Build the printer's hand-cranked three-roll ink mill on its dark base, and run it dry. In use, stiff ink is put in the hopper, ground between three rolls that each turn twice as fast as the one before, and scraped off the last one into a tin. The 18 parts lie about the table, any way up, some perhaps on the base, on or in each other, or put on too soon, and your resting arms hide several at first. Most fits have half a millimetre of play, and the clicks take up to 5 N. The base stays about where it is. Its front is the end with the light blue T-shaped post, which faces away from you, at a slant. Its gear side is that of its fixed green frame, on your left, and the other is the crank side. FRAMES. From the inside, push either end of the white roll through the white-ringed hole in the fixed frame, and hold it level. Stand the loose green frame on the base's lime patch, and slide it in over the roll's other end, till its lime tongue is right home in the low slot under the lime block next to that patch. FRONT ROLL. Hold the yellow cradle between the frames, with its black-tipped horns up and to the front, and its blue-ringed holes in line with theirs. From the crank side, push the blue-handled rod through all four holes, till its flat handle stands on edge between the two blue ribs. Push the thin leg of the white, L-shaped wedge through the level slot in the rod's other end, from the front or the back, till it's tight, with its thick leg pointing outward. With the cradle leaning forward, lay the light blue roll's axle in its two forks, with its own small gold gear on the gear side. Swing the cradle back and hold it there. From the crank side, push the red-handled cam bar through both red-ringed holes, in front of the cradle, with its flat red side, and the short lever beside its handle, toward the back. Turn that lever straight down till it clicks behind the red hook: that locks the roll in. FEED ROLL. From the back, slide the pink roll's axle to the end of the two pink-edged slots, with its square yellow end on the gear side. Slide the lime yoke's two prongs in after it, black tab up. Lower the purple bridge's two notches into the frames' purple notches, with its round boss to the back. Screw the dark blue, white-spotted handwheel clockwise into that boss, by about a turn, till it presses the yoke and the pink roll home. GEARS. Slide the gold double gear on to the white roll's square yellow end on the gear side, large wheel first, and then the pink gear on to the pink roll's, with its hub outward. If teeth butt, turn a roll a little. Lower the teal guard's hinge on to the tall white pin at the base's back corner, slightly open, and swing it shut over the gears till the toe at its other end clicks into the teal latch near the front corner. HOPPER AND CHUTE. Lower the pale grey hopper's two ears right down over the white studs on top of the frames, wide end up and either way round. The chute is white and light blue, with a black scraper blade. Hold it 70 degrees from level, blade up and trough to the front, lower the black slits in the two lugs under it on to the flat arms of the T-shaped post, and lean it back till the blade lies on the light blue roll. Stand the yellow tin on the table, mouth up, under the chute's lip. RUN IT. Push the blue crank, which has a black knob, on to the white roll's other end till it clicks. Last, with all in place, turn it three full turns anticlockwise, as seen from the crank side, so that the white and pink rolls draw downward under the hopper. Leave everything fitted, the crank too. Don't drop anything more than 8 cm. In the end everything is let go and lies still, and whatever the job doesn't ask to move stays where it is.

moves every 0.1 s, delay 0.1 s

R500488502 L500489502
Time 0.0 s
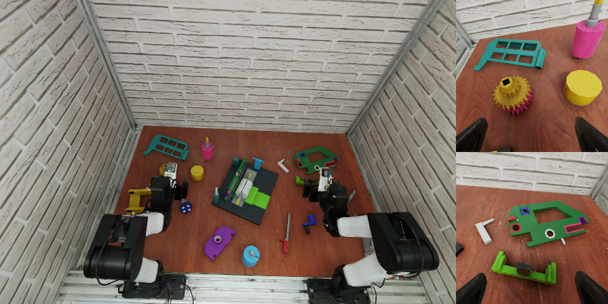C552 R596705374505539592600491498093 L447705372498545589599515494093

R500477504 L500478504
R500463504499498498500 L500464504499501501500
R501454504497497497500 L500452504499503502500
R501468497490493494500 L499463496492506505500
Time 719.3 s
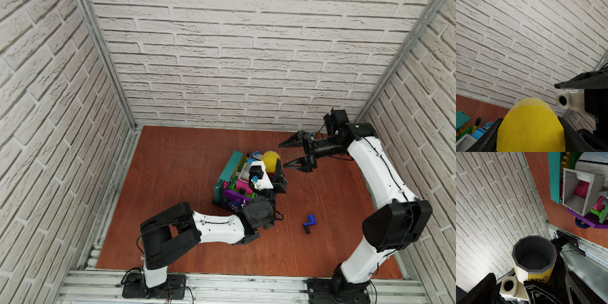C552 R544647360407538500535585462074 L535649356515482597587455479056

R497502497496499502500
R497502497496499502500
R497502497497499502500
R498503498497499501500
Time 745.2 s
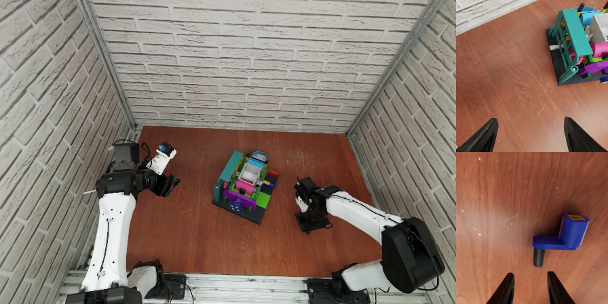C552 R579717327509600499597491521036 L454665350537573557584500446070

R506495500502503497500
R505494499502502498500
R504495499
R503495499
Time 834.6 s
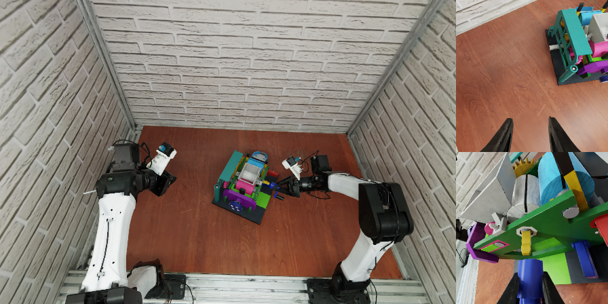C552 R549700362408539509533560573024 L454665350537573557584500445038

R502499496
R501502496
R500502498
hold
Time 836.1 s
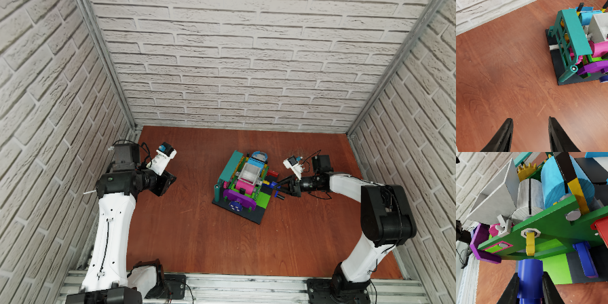C552 R549699362408539510533560573024 L454665350537573557584500445038

R497502501
R498503501
R499503501
R500503501
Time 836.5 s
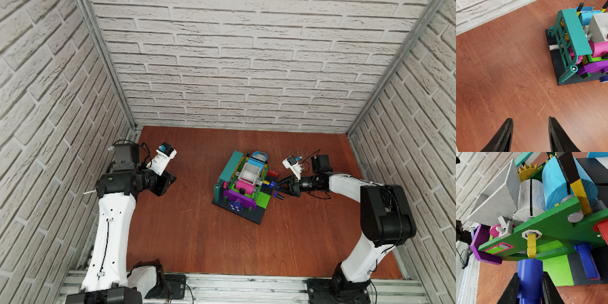C552 R548699362408538510533560573024 L454665350537573557584500445038

R500503501
R500503500
R500503500
R500503500
hold
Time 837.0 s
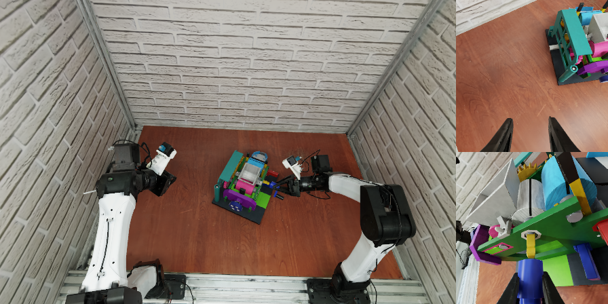C552 R548699362408538510533560573024 L454665350537573557584500445038

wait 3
R498500500
R497499500
R495499501499500501490
R495499501
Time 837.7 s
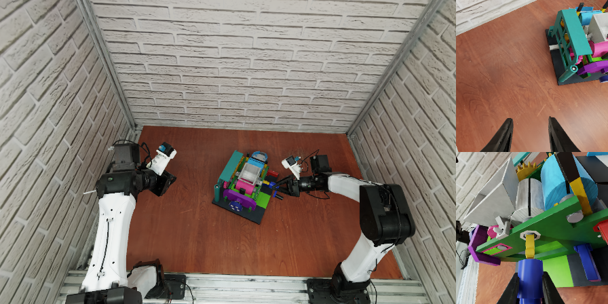C552 R548700362408539510533560572024 L454665350537573557584500445038

R495499502497500502490
R495499502496500502490
R495500502499500501490
R495500502502500500490
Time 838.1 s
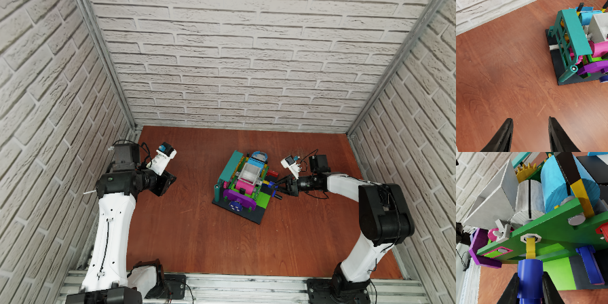C552 R547700362408538510533562571024 L454665350537573557584500445038

R495500502503499499490
R497500501
hold
hold
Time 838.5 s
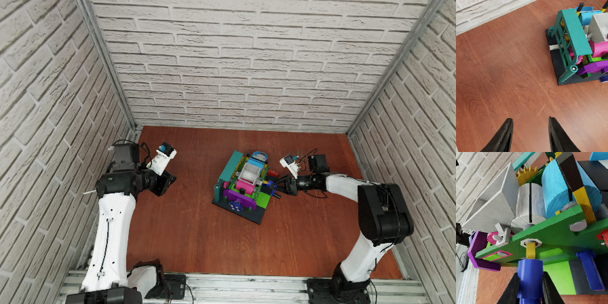C552 R546699363408538510533561572024 L454665350537573557584500445038

hold
R497501500499500500490
R495501501498500501490
R493501502496500501490
R492501503495500502490
R494501502498500500490
R496500501501500499490
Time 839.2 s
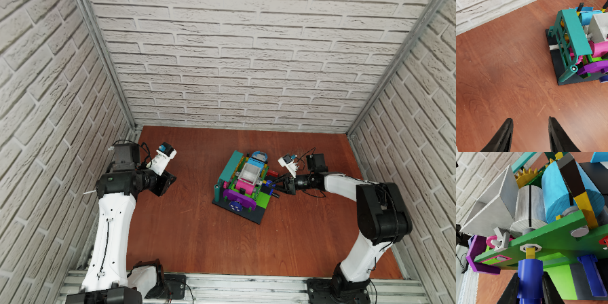C552 R544699364408538510533561572024 L454665350537573557584500445038

R498501500
hold
hold
hold
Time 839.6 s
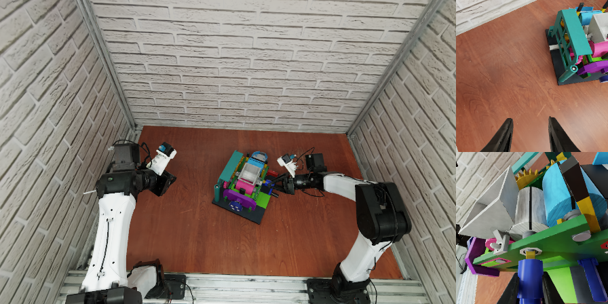C552 R543699364408538510532561573024 L454665350537573557584500445038

R496502500500500498490
R494503501
R494503502
R492504502
R490505503501500497490
R490505504
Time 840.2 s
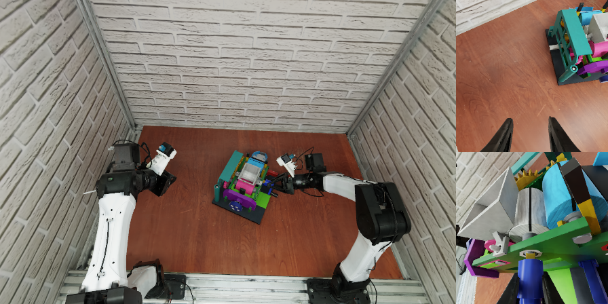C552 R543699364408538510533561572024 L454665350537573557584500445038

R491506503498500499490
R490505503496501500490
R490505503497500500490
R491506503
